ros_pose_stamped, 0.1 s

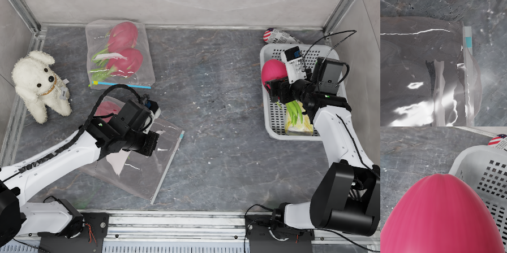R 417 -307 162, 70 29 -65, 37 -93 -1, 86. L 235 78 90, 23 -37 -90, -40 -88 26, 2. Camera -49 -31 909, 38 0 -92, 1 -100 1
right_pose: {position: {x: 0.4173, y: -0.3074, z: 0.1616}, orientation: {x: -0.892, y: -0.170, z: -0.411, w: 0.087}}
right_gripper: {position: 0.0856}
left_pose: {position: {x: 0.2351, y: 0.0779, z: 0.0901}, orientation: {x: 0.958, y: -0.181, z: 0.150, w: 0.164}}
left_gripper: {position: 0.0021}

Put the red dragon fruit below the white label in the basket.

right_pose: {position: {x: 0.4434, y: -0.3341, z: 0.1930}, orientation: {x: -0.889, y: -0.093, z: -0.446, w: 0.041}}
right_gripper: {position: 0.0814}
left_pose: {position: {x: 0.2372, y: 0.1139, z: 0.0894}, orientation: {x: 0.970, y: -0.110, z: 0.160, w: 0.147}}
left_gripper: {position: 0.0000}
